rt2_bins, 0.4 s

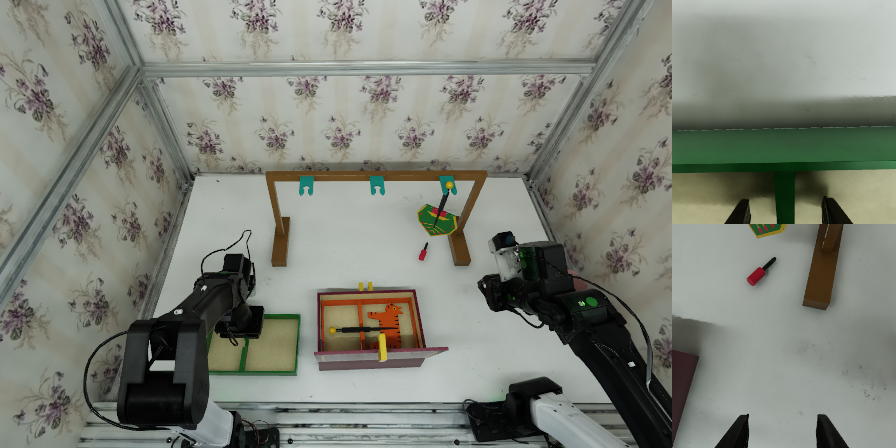R 239 -278 180, 63 7 -78, 10 -99 0, 38. L 249 279 21, 2 0 -100, -13 -99 0, 39. Camera -109 95 891, 61 -6 -79, -10 -99 0

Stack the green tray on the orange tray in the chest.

0 128 128 128 128 128 128 154 128 128 127 129 127 127 255
